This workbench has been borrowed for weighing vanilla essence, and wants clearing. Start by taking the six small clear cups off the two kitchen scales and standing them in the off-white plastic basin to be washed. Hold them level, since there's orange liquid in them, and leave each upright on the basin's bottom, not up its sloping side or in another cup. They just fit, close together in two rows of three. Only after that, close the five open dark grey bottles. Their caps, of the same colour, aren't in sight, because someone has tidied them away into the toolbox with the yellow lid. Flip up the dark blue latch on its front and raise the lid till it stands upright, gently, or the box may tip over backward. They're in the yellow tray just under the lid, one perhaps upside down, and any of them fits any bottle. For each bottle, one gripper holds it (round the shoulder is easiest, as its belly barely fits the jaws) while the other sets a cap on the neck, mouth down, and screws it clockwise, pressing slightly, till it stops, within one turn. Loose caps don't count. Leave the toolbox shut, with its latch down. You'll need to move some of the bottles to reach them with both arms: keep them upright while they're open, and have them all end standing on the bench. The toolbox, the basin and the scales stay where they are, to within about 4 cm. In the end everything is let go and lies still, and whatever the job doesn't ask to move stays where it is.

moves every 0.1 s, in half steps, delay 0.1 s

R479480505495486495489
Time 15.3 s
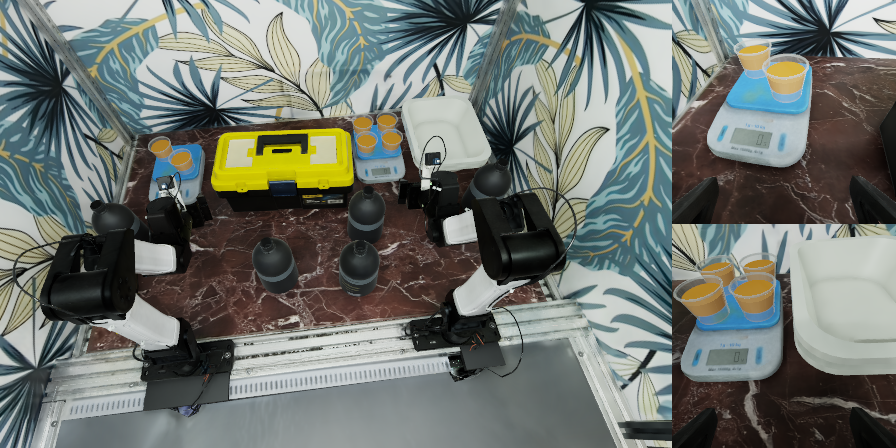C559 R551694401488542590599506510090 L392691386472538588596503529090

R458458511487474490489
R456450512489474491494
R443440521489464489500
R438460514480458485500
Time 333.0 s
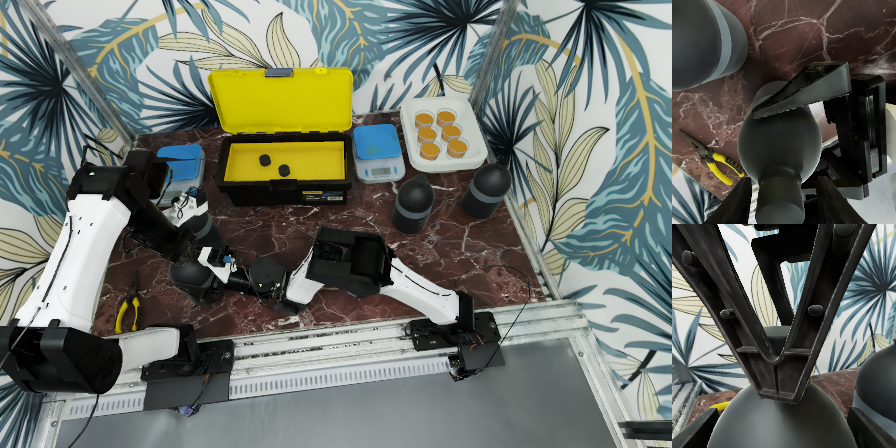C559 R412679333404479519519501598086 L415667333504600503595497470044

L487492494493346507500
L486492496495344507500
L486492496495344507500
L488492498495344507500
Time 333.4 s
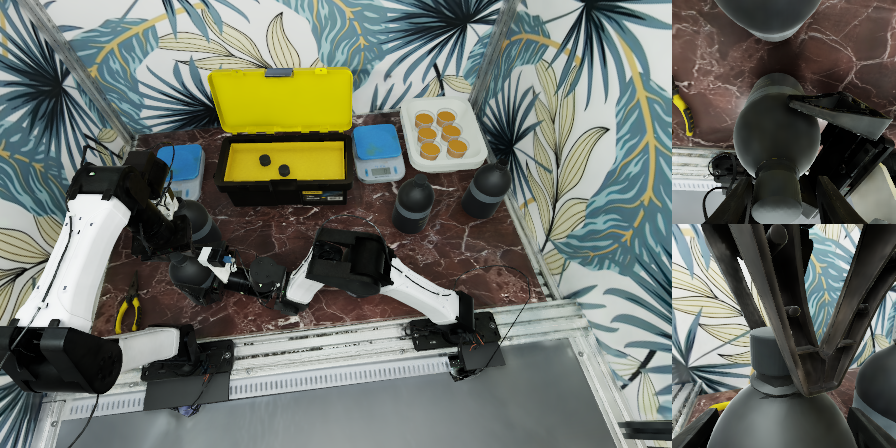C559 R412679333404479519519501598086 L414667332504600502591496541044

L486492498495342507500
L488492498495342507500
L486492498495342505500
L488494498495342505500
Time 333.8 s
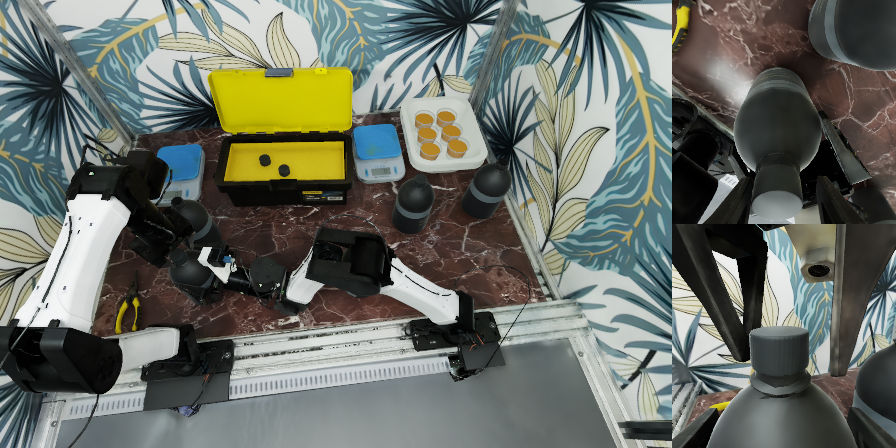C559 R412679333404479519519501598086 L413667332504600502548496588044

L488494498495342505500
L486494498495342505500
L486494498495384507500
L486494498495426507500
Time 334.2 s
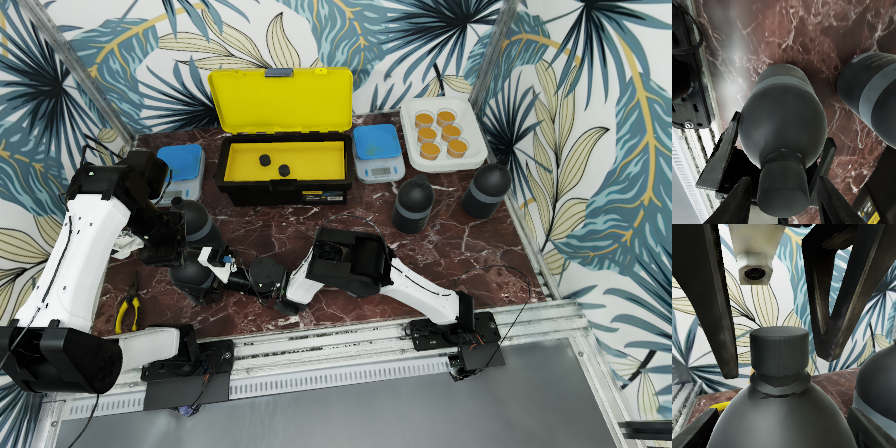C559 R412679333404479519519501598086 L413667331504600502470499596044

L486494498497460508500
L486494498497478508500
L486494498497488508500
L486494498497492508500
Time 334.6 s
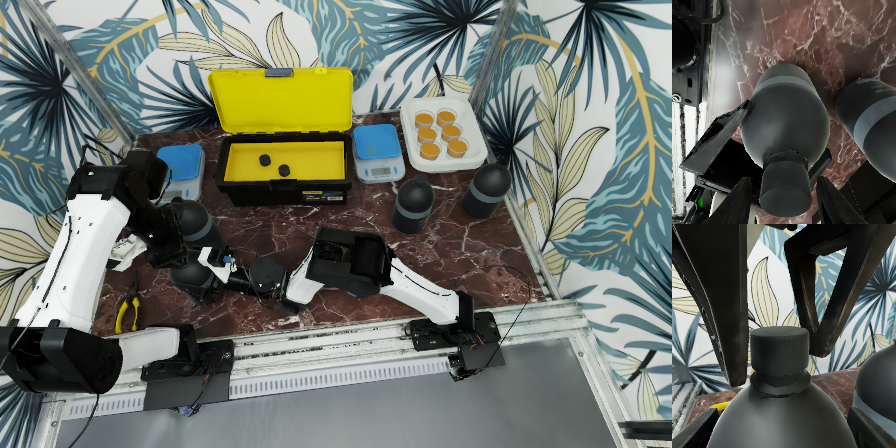C559 R412679333404479519519501598086 L413667331504600502457500590044

L486494496497496508500
L489498494495498507500
L493500493495500505500
L497500494
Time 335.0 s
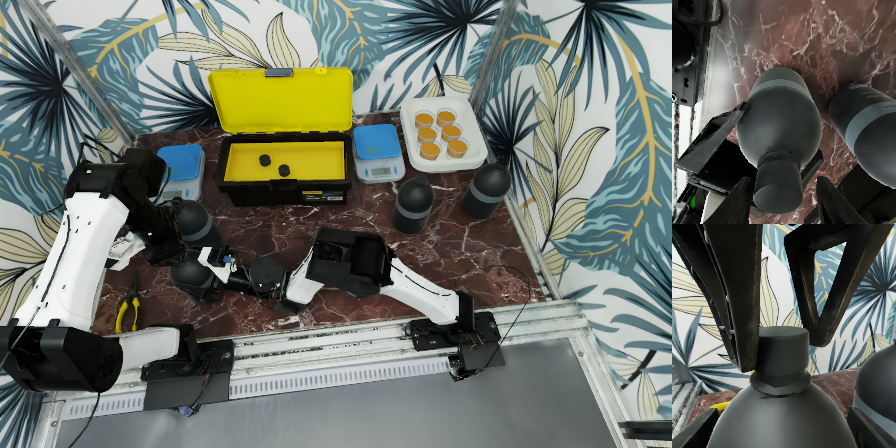C559 R412679333404479519519501598086 L412666331501600502454498589044

L499500492
L501500492
L503500492
L503500492
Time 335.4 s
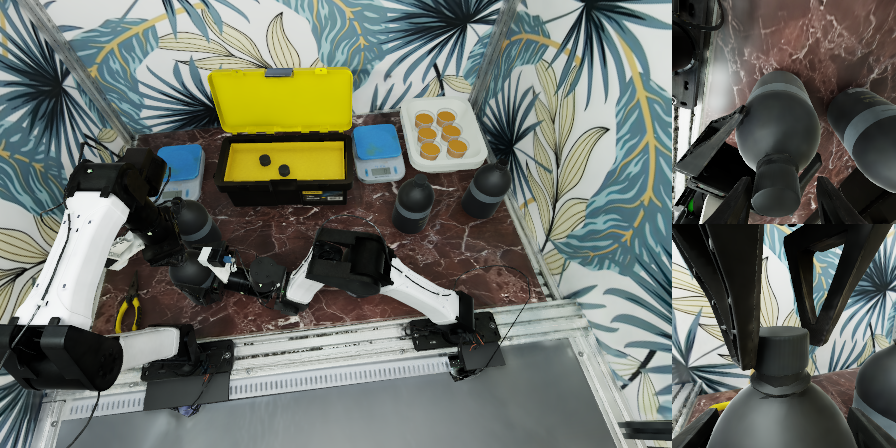C559 R412679333404479519519502598086 L411666331500600502454498589044

L501500492
L501500494
L501500494
L501500494
L501500494
L499500490496500499495
L498500488496500499495
L498502488496500499490
L498504488496500499490
L499504492498548500490
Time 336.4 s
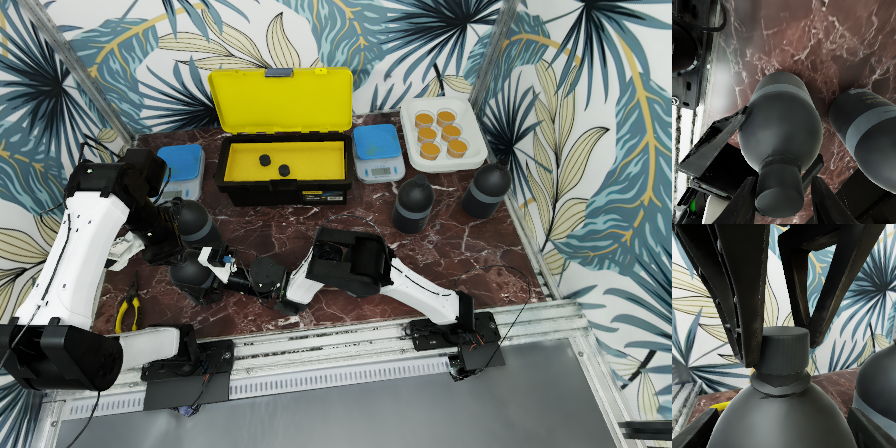C559 R412679333404479519519502598086 L411666330500600500454500589032

L499504496500594500490
L498506498500632500490
L498506498500652500490
L498506498500662500495
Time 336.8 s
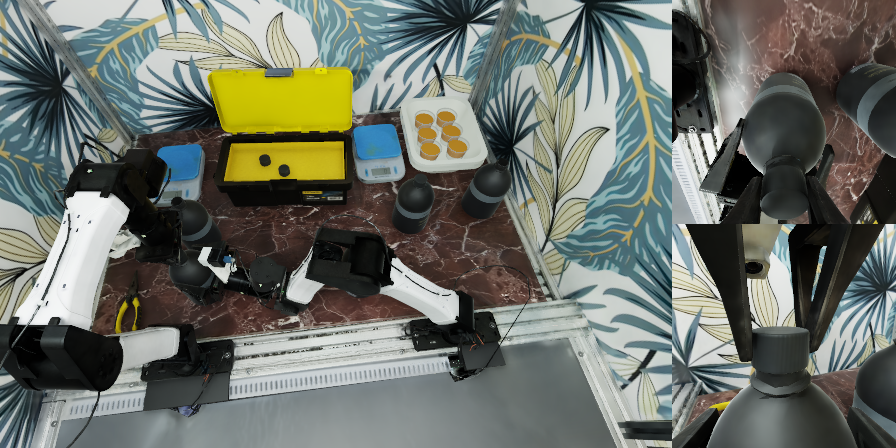C559 R412679333404479519519502598086 L411666331500600500493500600029

L499506496500668502495
L499508496500670502495
L497508496500672502505
L495504495499674504500
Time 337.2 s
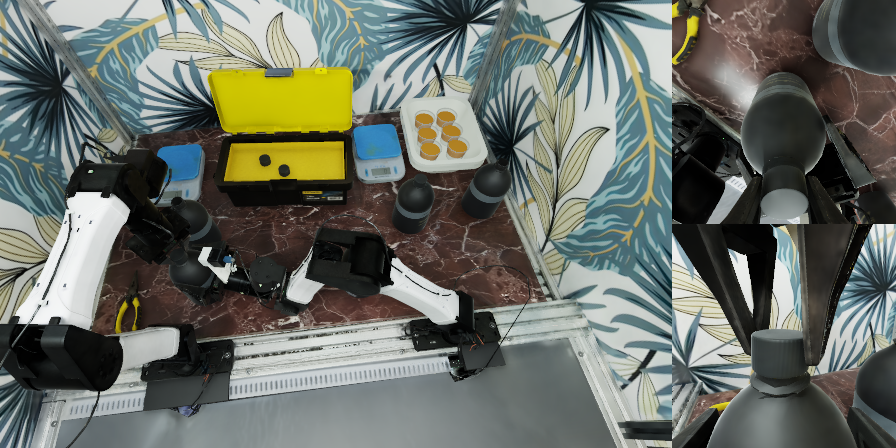C559 R412679333404479519519502598086 L412667332501600501572499569030

L495502495501674504500
L496498497504676503500
L494498497504676503500
R499502504 L496498497504676503500
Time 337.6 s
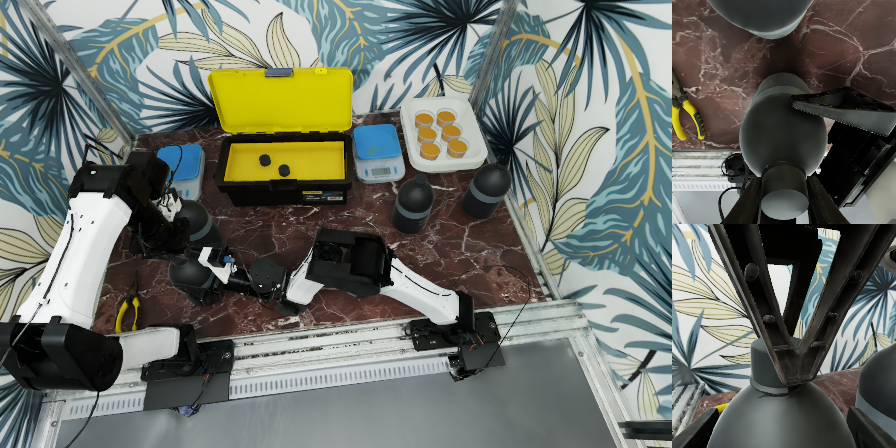C559 R412679332404479519519503598086 L413667332501600500600499494030

L494498497504674503500
R499502504 L494498497506674503500
R497502504 L494500499506676503500
R497500506 L497498504506632501500
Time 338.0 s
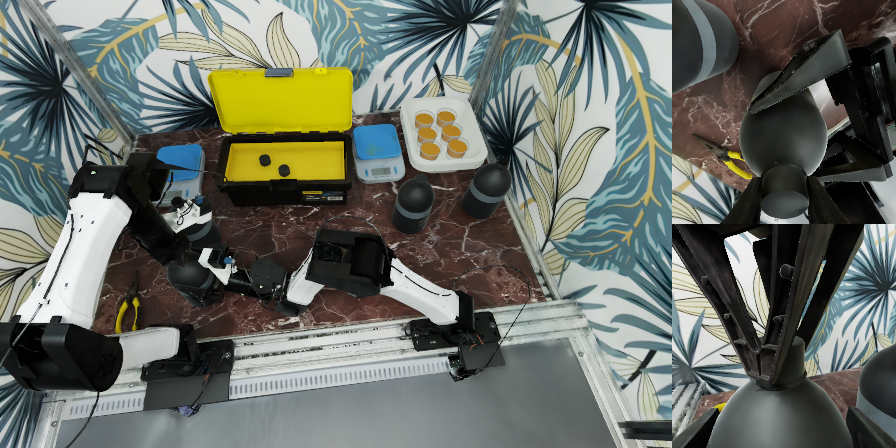C559 R412680331404480518518503598085 L413668330500600498567498425030

R498494512504502501506 L499498506506588499500
R500492512 L501498508508560499500
R500492514 L501500506508540499500
R500492512 L503500506508530499500
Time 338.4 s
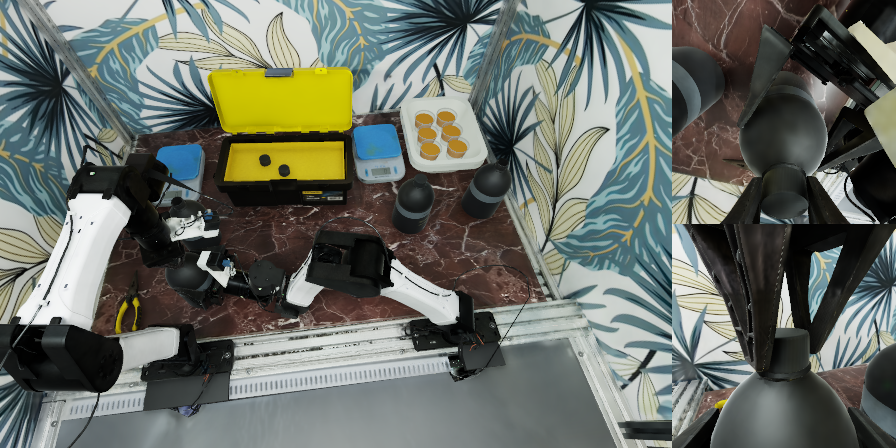C559 R412680331404481518518502598085 L413667330500600498543498410029

R500492512 L501500508508522499500
R500492512 L501500508506518499500
R499492508 L501500508506512499500
R499492508 L501500508506506499500
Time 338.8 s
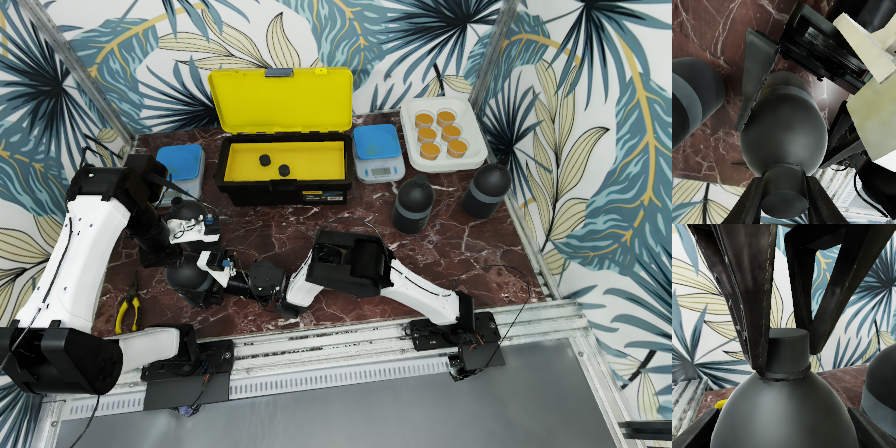C559 R412680331404481518518502598085 L413667329500600499535499406029

R499492508 L501500510
R499492508 L501500510
R499494508 L501500510
R499492508 L501500508
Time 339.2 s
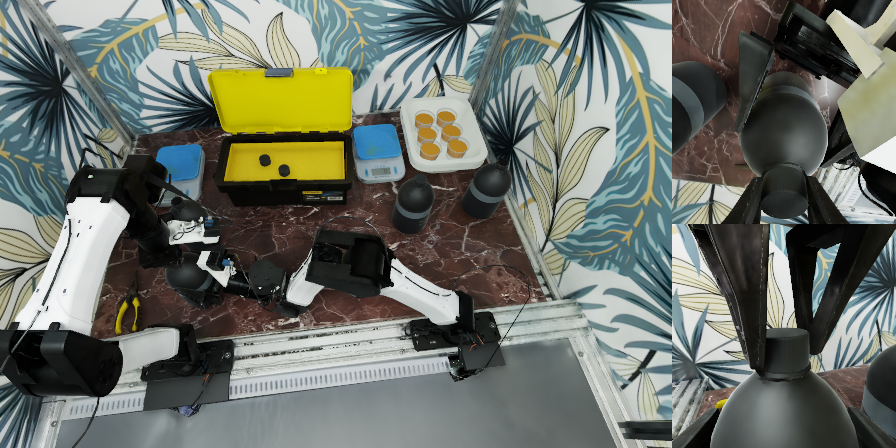C559 R412680331403481517517502599085 L413667329500600500533500405029

R501494506 L501500508
R501494506 L501500508
R501494506 L501500508
R501494506 L501500508
R501494506 L501500508
R501494506 L501500508
R501494506 L501500506
R501494504 L501500506
R501494504 L501500506
R501494504 L501500504
R499494504 L501500504
R499494504
R499494504
R500494502
R500494502
R502494502
R500494502
R500494502502502502514 L502500502500500500518
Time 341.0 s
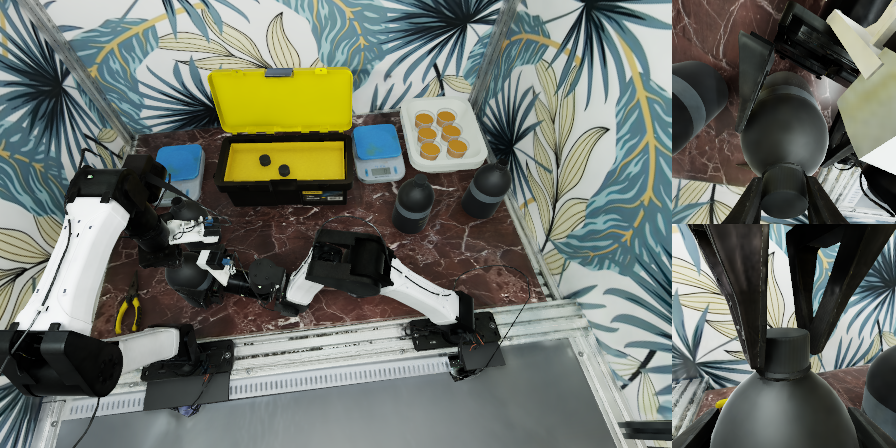C559 R411680331403481517517502599085 L413667330500600500533500406029

R500494502502502502506 L502500502500500500518
R502492500 L500500498498500500512
R503472494498498514500 L500500486494500501500
R503466492496498516500 L500500484492500501500
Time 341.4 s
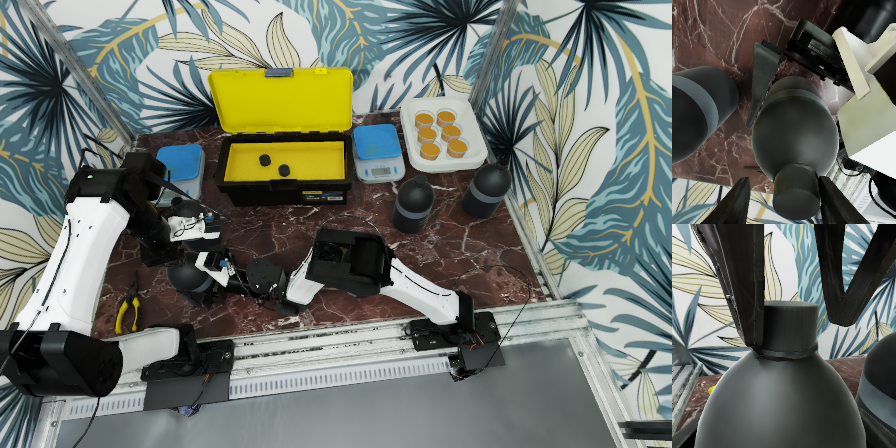C559 R411684332402487518518498598089 L414667332501600505533504406046

R505466495496498516500 L498500484492500501500
R505466495498498516500 L498500486492500501500
R505466495498498516500 L500500488494500501500
R503470492498498514500 L499482492504500501500
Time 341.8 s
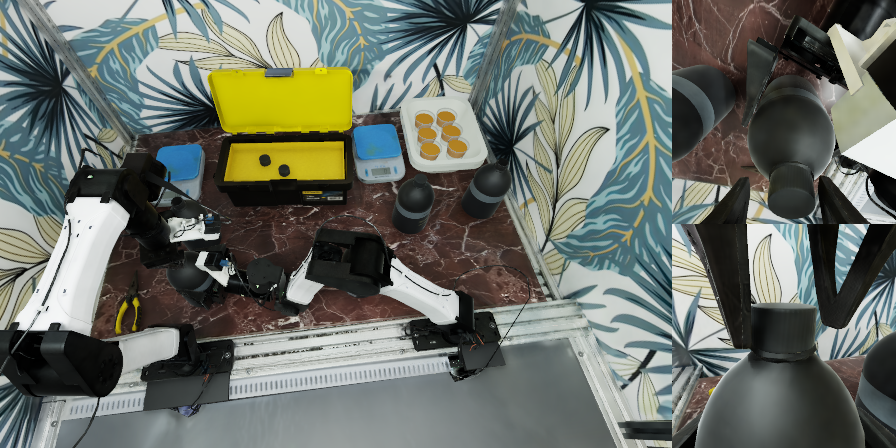C559 R411684332403486518519499598089 L414667331501600503533502406046

R503476494499498510500 L498464498516500502500
R501484494499498506500 L498448502526498501500
R499490494 L500440502530498500500
R499496496 L498458500521452495500
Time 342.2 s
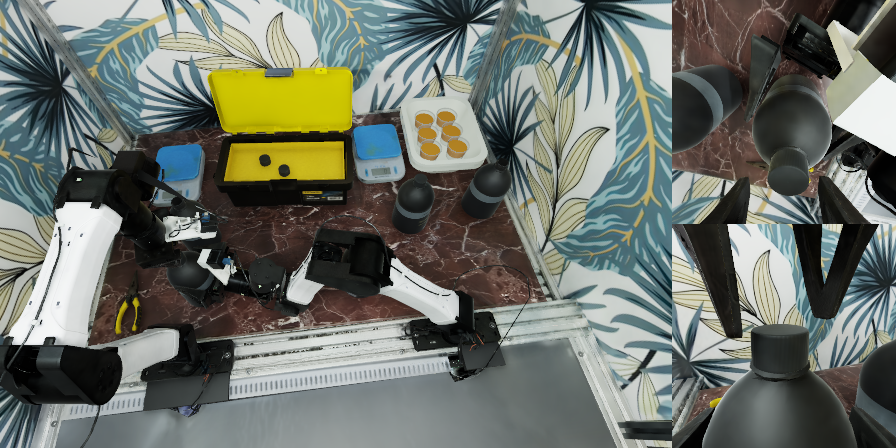C559 R412681332404481519519501598089 L414661331501599513533512406047

R498498498 L498480500510406487500
L498496500501368480500
L498500502499350476500
L517486522501386480500
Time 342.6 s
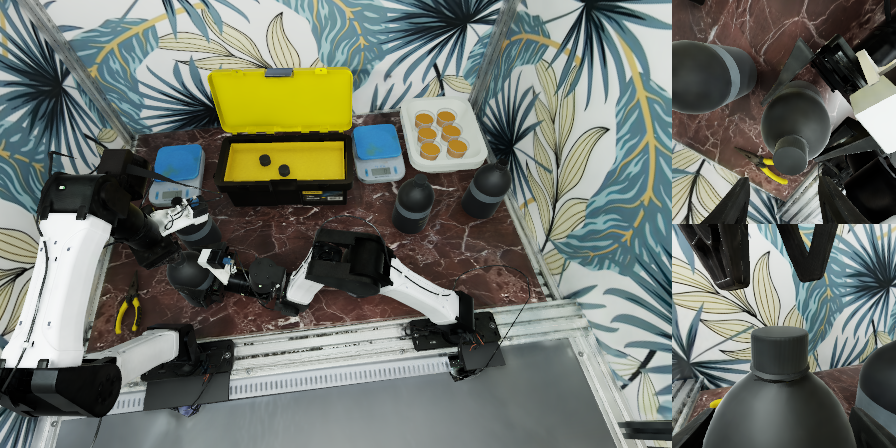C559 R412681332404481519519501598089 L413658331500599517568512427047

L535470541504426486500
L549460557505460491500
L548462563505474493500
L544468562505480495500
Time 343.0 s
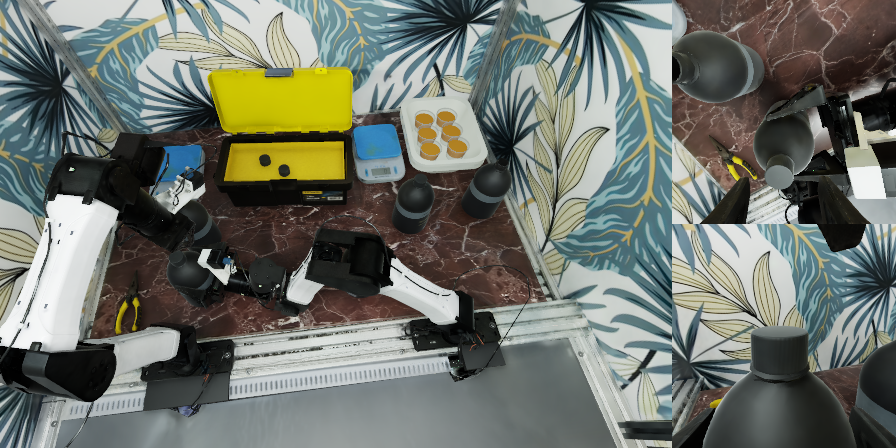C559 R412681332404481518519501598089 L421652339503598519589506455047

L543472560503486496500
L542480564502488498500
L541488570504490499500
L539494572502492498500
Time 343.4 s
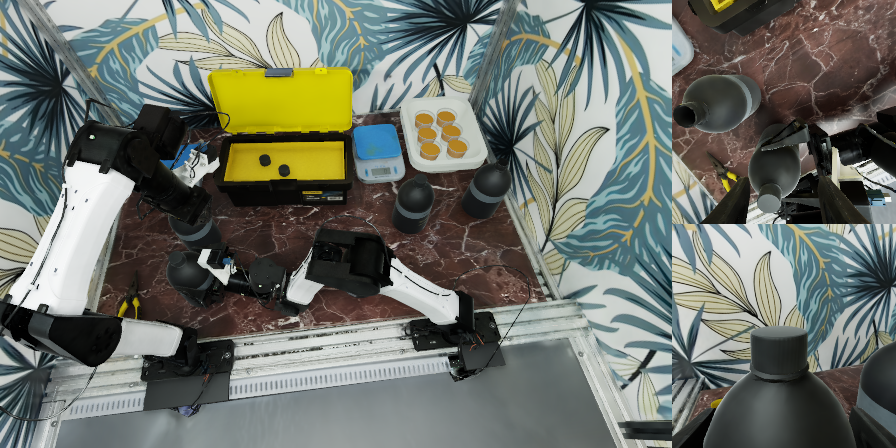C559 R412681332404481518518501598089 L429648349506598521591503458047

R517474496 L540500578504492499500
R533452494 L541502586508494497500
R549432492 L543506588508494497500
R552412507 L542508592510494497500
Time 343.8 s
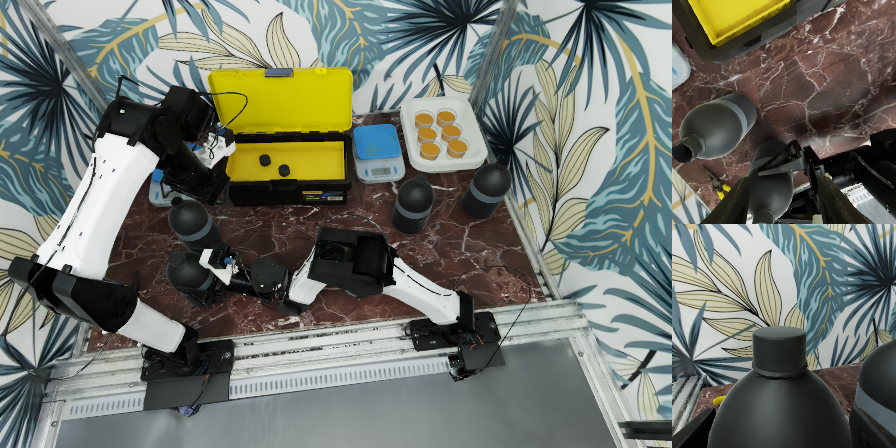C559 R414679332403482518518501598089 L434649358506598519591502460047

R546408522 L546508599513494496500
R541424529501500496500 L544510596513496496500
R534444547499500490500 L544514596513496496500
R529456552498498486500 L546518597513496496500
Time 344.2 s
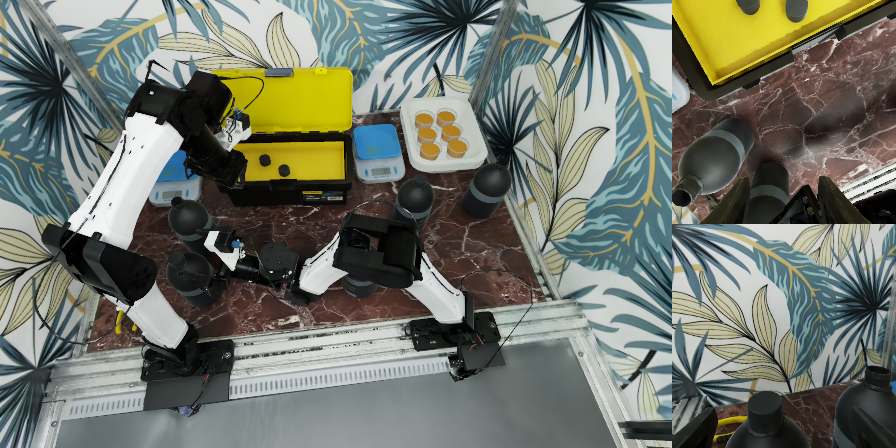C559 R421661336404478520520501598089 L442651372508597521592501461047

R522462549498496486500 L546520595510496497500
R509482554496494483500 L546530593510496497500
R496494558494492481500 L545536591510496497500
R488498563494492483500 L541542584510496497500
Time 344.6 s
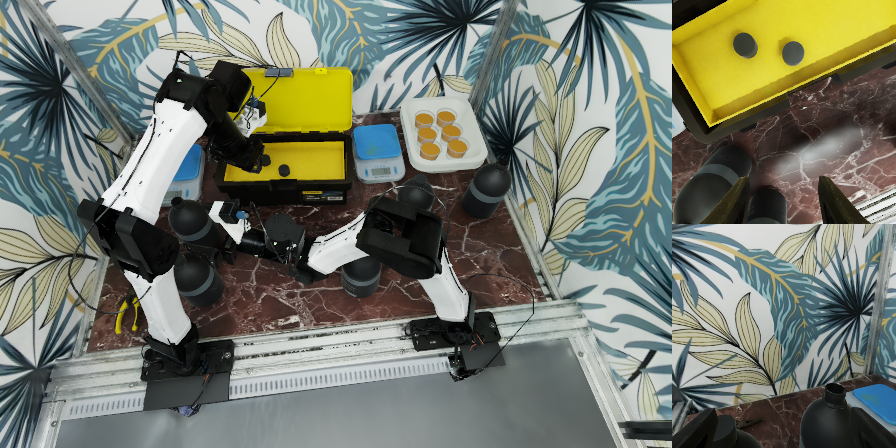C559 R424655346404482521521500598089 L448654382509597523592501461047

R476518557494492483500 L541548584511498495500
R467540550496490483500 L542552582513498496500
R461566539494490481500 L540552578513498496500
R467580524493492479500 L534538565513498496500
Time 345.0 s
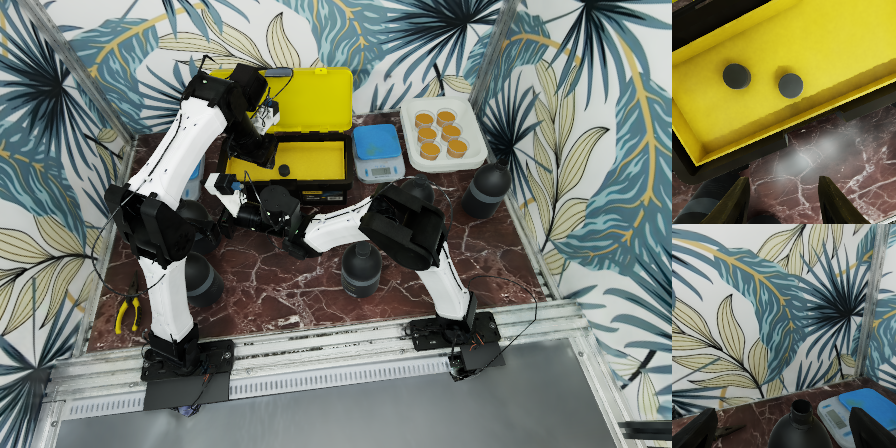C559 R420653359403485521521500598089 L453663393510597524592500462047

R472580516493492479500 L531532558513498496500
R476560515496494483500 L527528554513496496500
R478546517497494490500 L526526552510496497500
R482544518497496490500 L524528549510498497500
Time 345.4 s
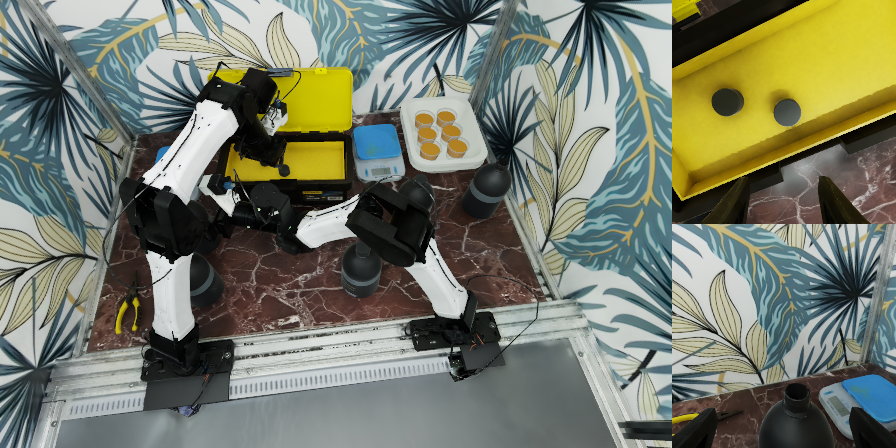C559 R416660362402492519519501598089 L456668397511596525593500462047

R486546516497496490500 L520526545508498499500
R486544512497496490500 L515524538508498499500
R487542508497496490500 L515520536508498499500
R487540508499496492500 L516520534508498499500
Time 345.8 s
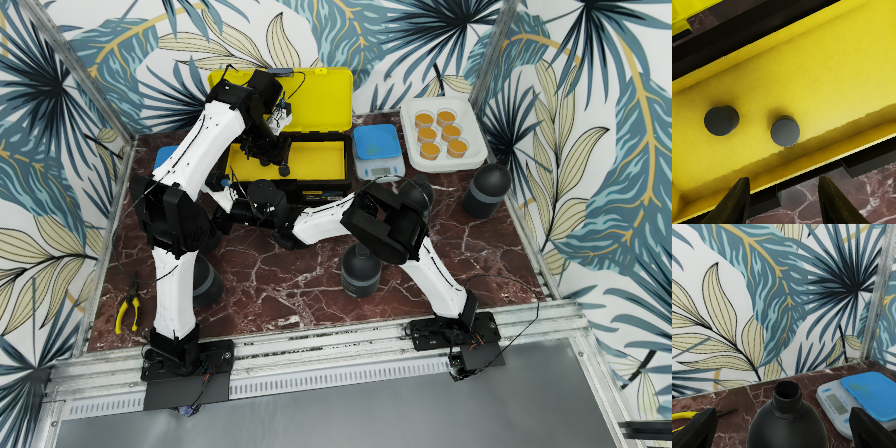C559 R414663364402494518518501598089 L458670400511596526593499462047

R489540509499498492500 L516522534508498499500
R489540509499498492500 L516520532508498499500
R493536505499498492500 L512516530506498499500
R494530503499498492500 L511514526506498499500
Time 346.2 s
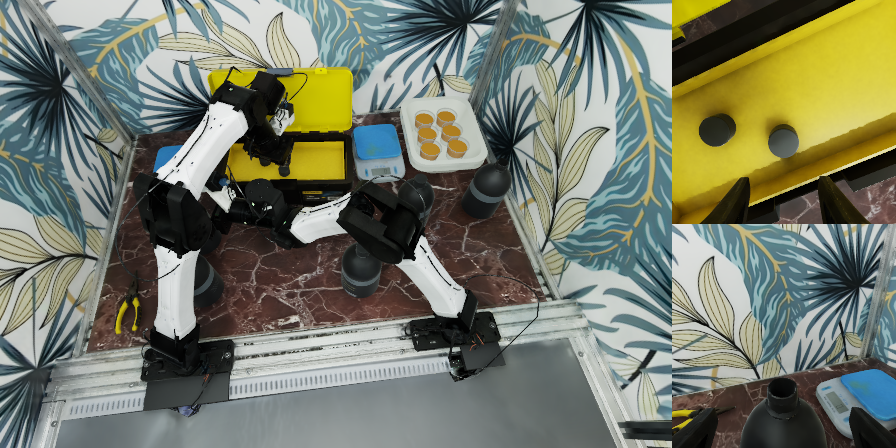C559 R413665366402495518518501598089 L459672402512596527593499462047

R496526501499498494500 L509510525506498499500
R496526499499498494500 L507510521506498499500
R496526499499496494500 L507510521506498499500
R498528500499498494500 L507510521506498501500
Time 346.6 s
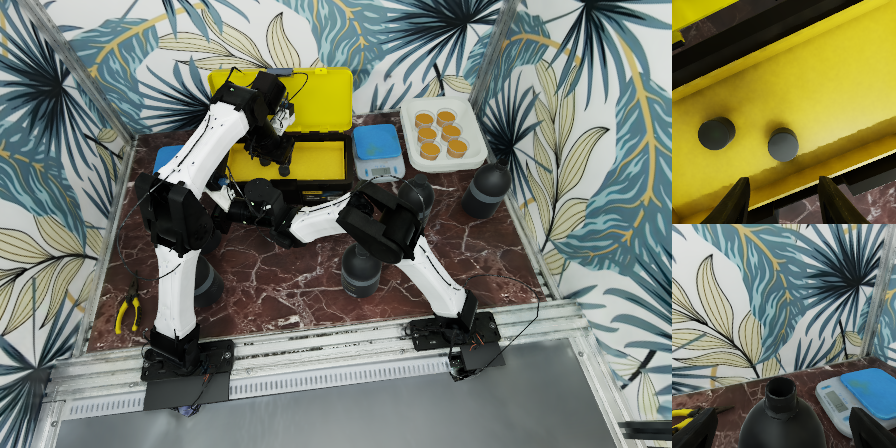C559 R413665366402496518518501598089 L460672403512595528593499463047

R498524500501498494500 L506512519
R500518500 L504510513
R500508500 L501502508
L497494504
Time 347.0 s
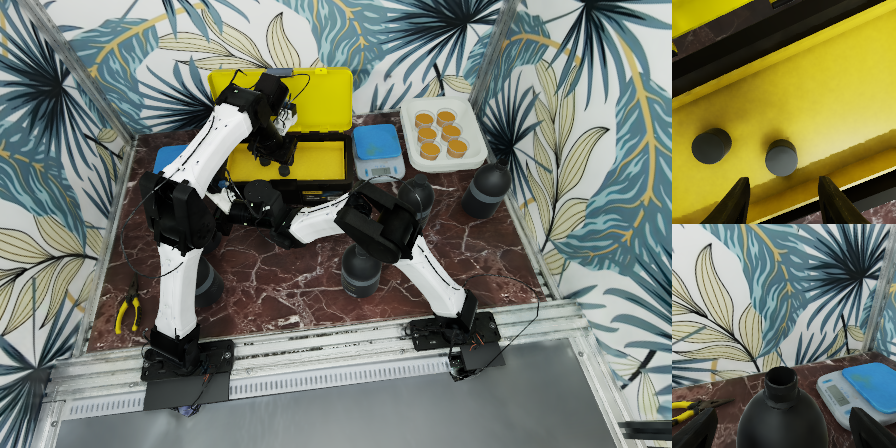C559 R413668366401498517517501599089 L461674405512595528593499463047

L498494502
L498494500
L498494500
L498496498
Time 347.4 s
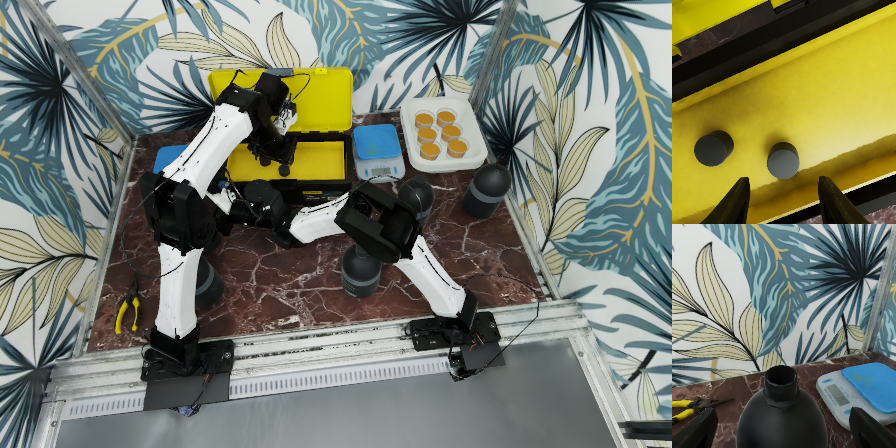C559 R413668366401498517517501599089 L461674405512595529593500463047

L498496498
L498498498
L499498496
L498498498
L498498498
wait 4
R486520498 L500514498500500500508
R476536497 L500528500500500500508
R470546498 L500536502
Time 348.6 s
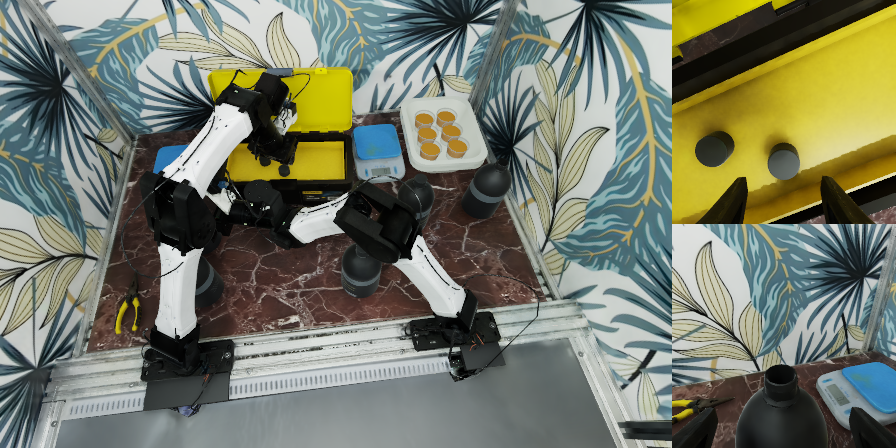C559 R411671366401499517517501599089 L460676405511595528593500463054

R476536499 L501522506
R478518495 L503510510506500497500
R478498495503500508500 L502506512509500495500
R479492493503500508500 L501508508506500497500
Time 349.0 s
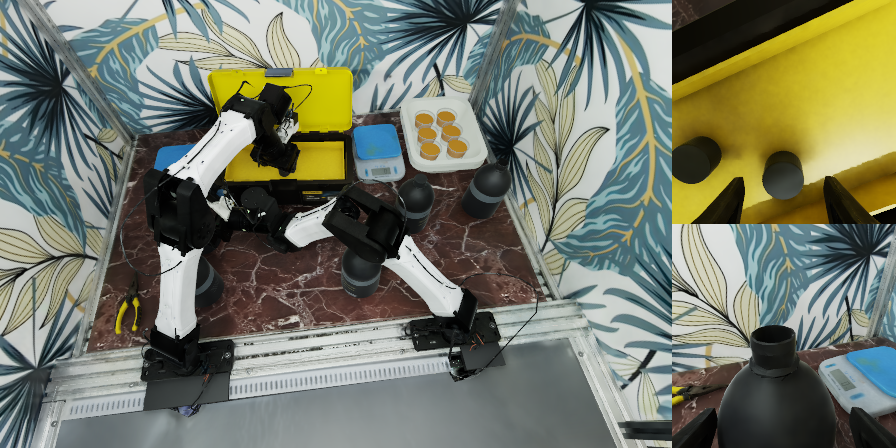C559 R409679367401502517517502599089 L461682405510596526593500463054

R481496491503500508500 L501504506506502497500
R483500490501500506500 L503498508506502497500
R483502490 L503498506506500497500
R483502492 L503500506506500497500
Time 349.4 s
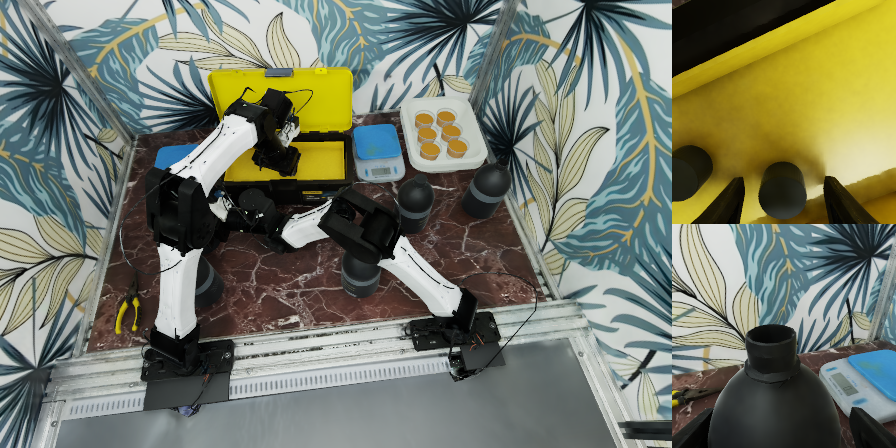C559 R407681368401500516516501599089 L461685405511596527593500463054

R485502494 L501502504
R489500494 L499496504
R493498495 L500492502
R495496495 L500492500
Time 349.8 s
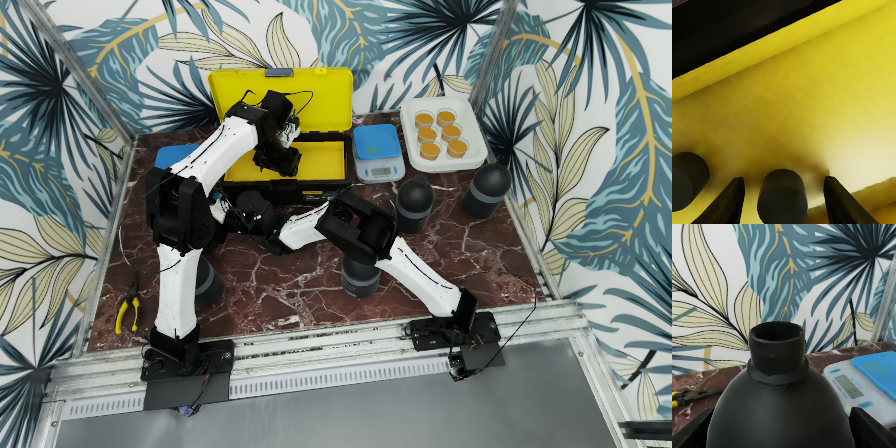C559 R405681367401499516516501599089 L461686406511595528593500463054

R495496495 L500492500
R495496495 L500494500
R495496495 L500494500
R495496495 L500494500
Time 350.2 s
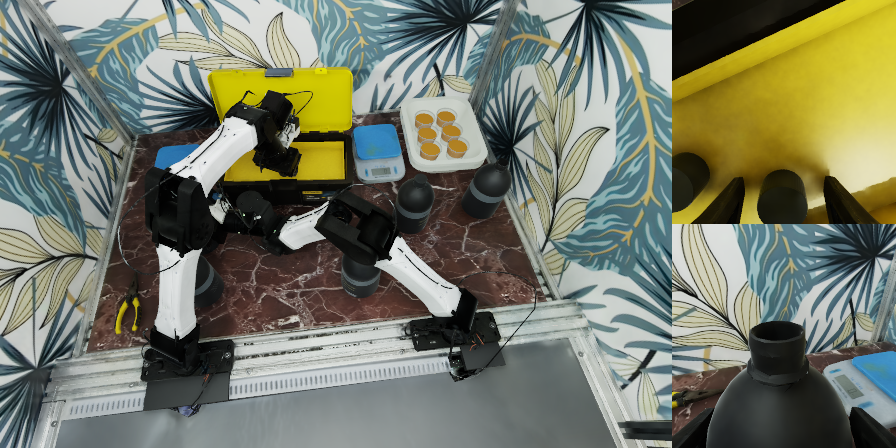C559 R405681367401499516516501599089 L461686406511595529593500463054

R496496497 L500494500
R498494498 L502494500
R498494498
R500496498
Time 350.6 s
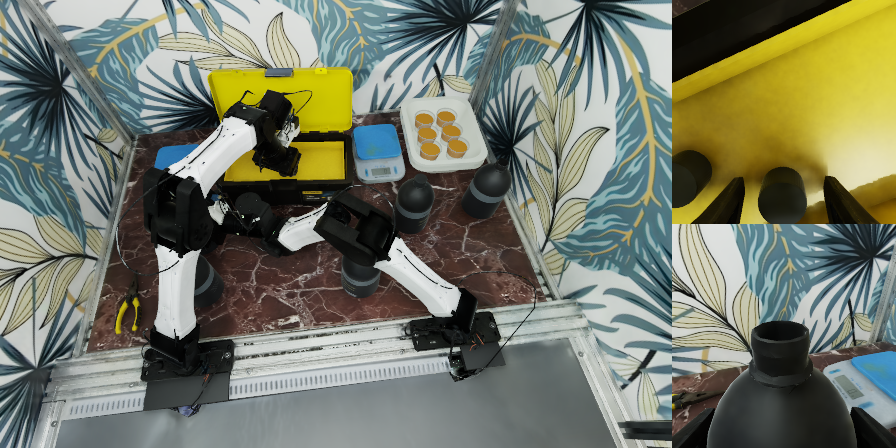C559 R405681367402499517517501599089 L461685406512595529593500463054

hold
hold
hold
hold
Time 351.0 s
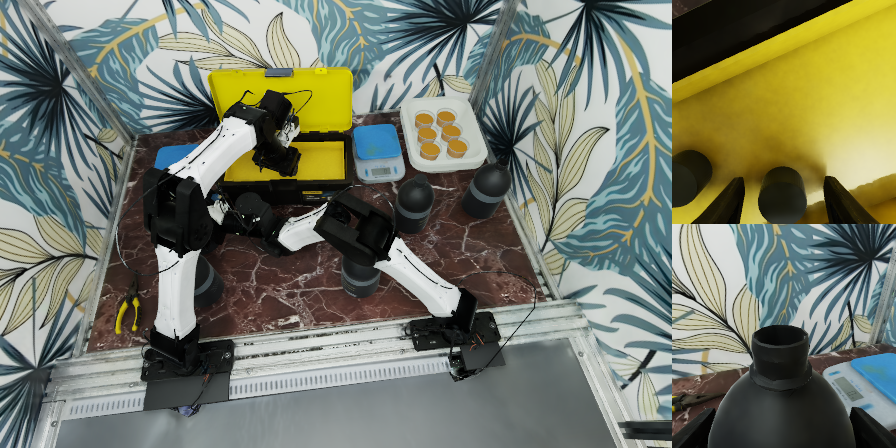C559 R405681367402498517517501598089 L461685406512595529593500463054

R500500498500498500495 L500500500500500500495
R500500498500498500495 L500500500500500500495
R500500498500498500492 L500500500500500500492
R500500500500500500492 L500500500500500500492
R500500500500500500495 L500500500500500500492
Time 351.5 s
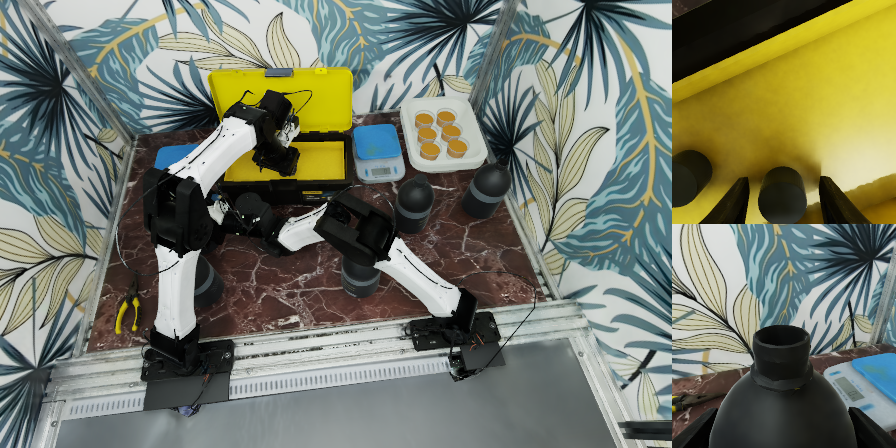C559 R405681367401498517517501599085 L461685406512595529593500463044

R500500500500500500495 L500500500500500500492
R500500500500500500506 L500500500500500500492
L500500500500500500492
L500500500500500500492
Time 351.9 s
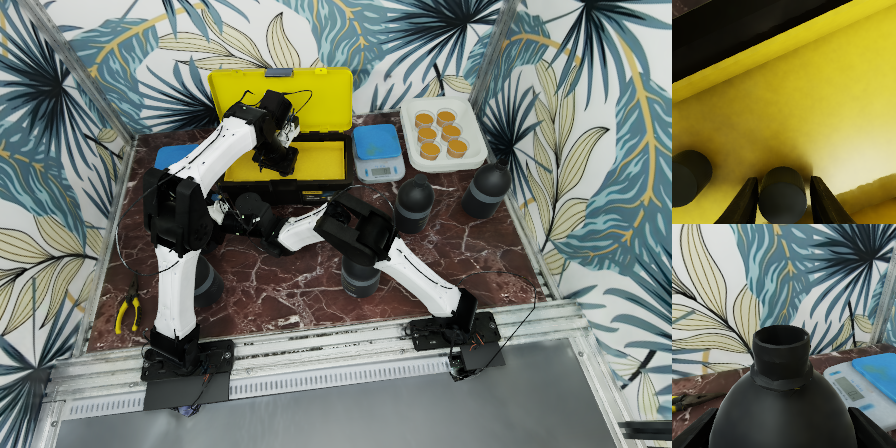C559 R405681367401498517517501599085 L461685406512595529593500463032

L500500500500500500492
L500500500500500500492
L500500500500500500495
L500500500500500500495
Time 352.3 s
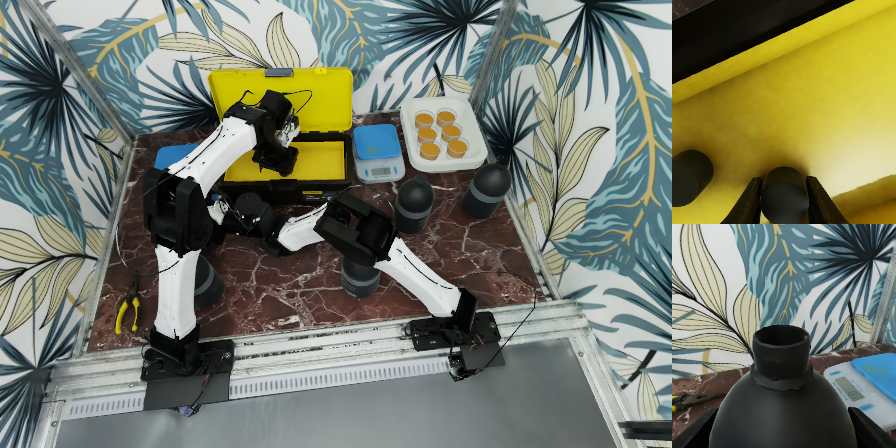C559 R405681367401498517517501599085 L461685406511595530593500463029

L500500500500500500506
hold
L498470500
L496440499
L496428501
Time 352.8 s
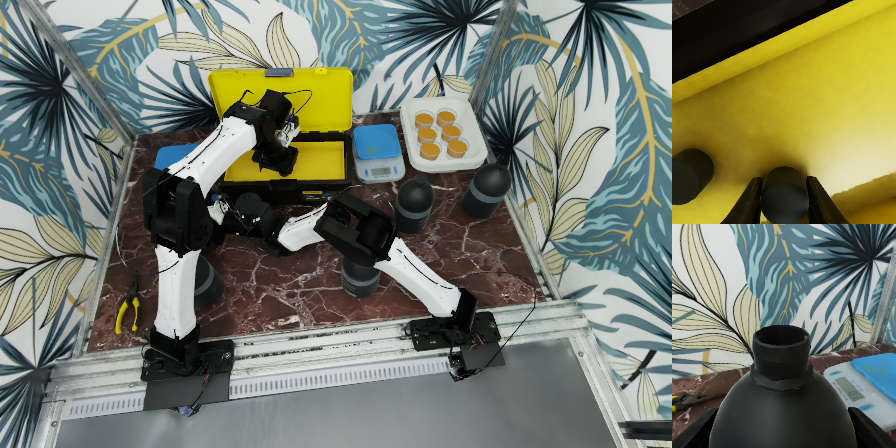C559 R405681367401498517517501599085 L461683406511595530593500463029

L475432491
L451458473490496503500
L436472465485494504500
L427456468492494503500
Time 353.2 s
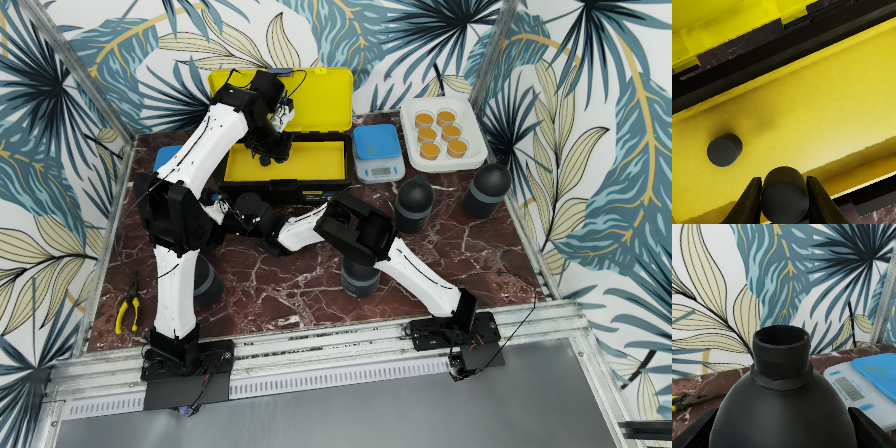C559 R405681367401498517517501599085 L456672405511595530594500465029

L429438471498494502500
L435432471
L435436469500496500500
L433442471498496500500
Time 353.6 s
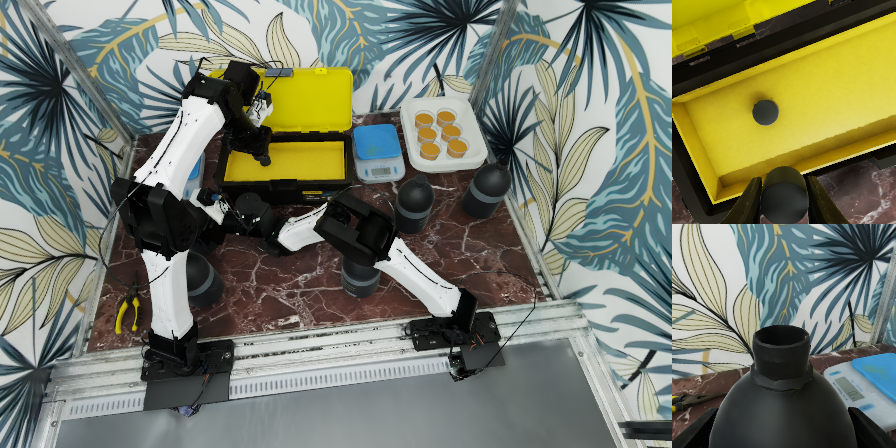C559 R405681367401498517517501599085 L446662402510594532595500469029

L435450469496496499500
L434450467496494499500
L432452461496494499500
L437454459496494499500
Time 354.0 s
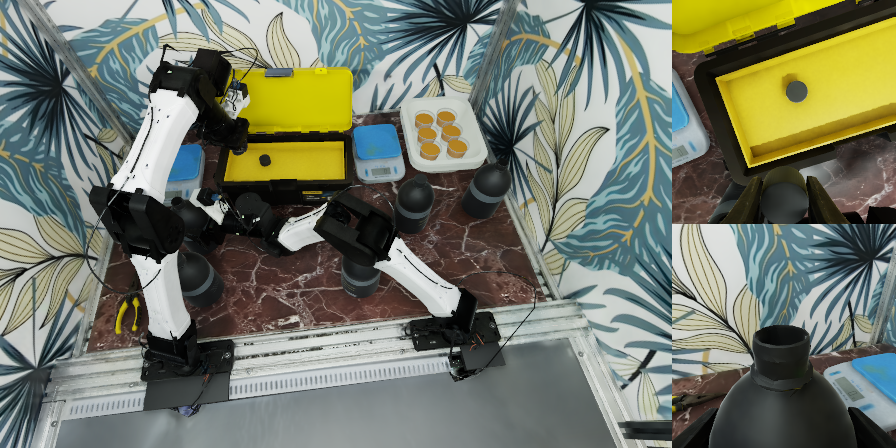C559 R405681367401498517517501599085 L436655399509594532596500473029

L436460451498492500500
L435470443498490500500
L439482440496490499500
L442500434494488499500
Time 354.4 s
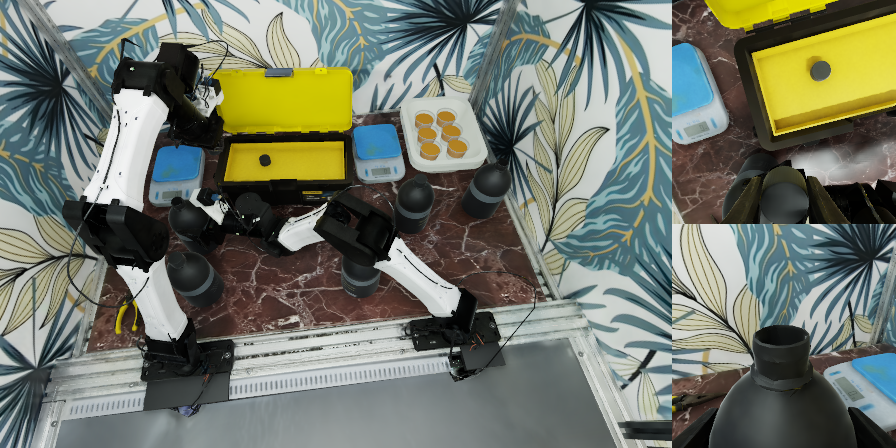C559 R405681367401498517517501599085 L425648391507594533598500479030

L448514435494486499500
L454526437494484499500
L457524442500484500500
L457524446502482500500
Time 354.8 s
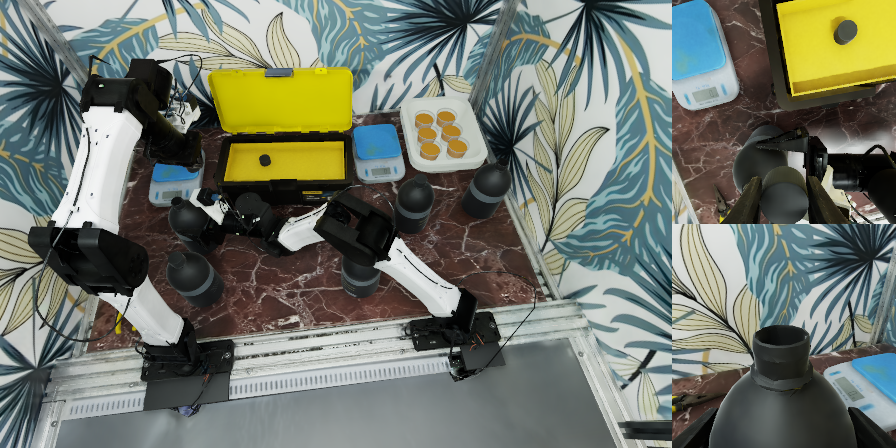C559 R405681367401498517517501599085 L416649379504595530599500486030

L458526450502482500500
L469518472502484500500
L474520481502486500500
L478520483500488500500
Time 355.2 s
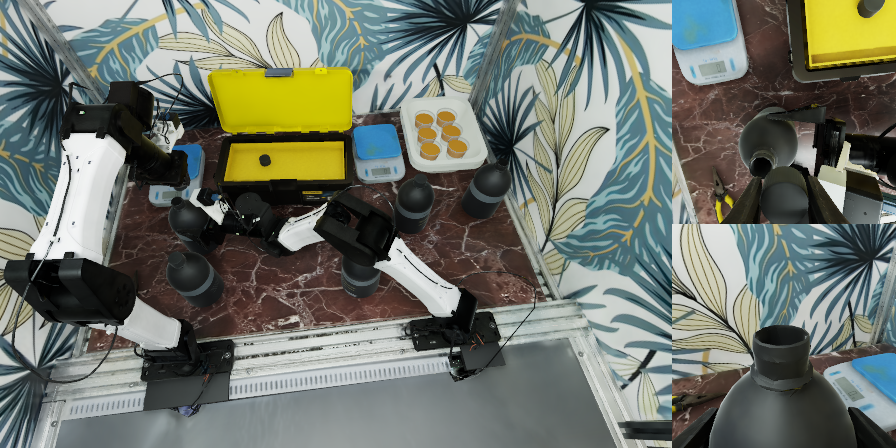C559 R405681367401498517517501599085 L411651369502595532600500494030

L477524479498488500500
L478518481500488500500
L482514486500490500500
L483514490500492500500
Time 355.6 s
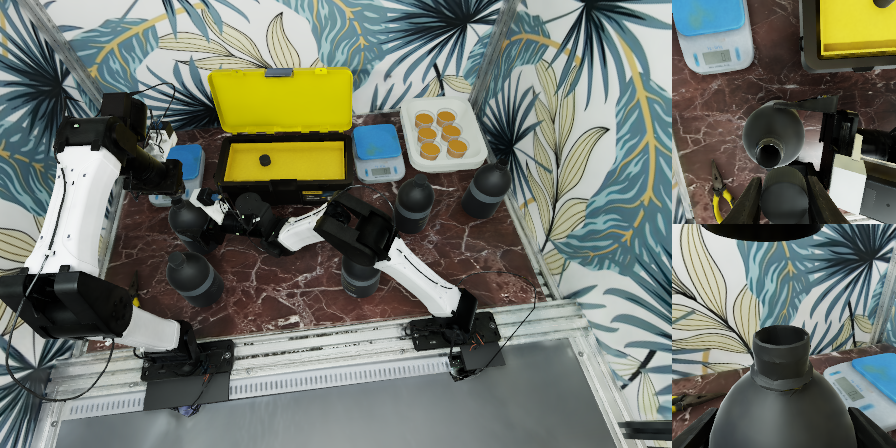C559 R405681367401498517517501599085 L408653365501595532600500498030

L485514492498492500500
L485516490498492500500
L487516490498492500500
L487514490498494500500
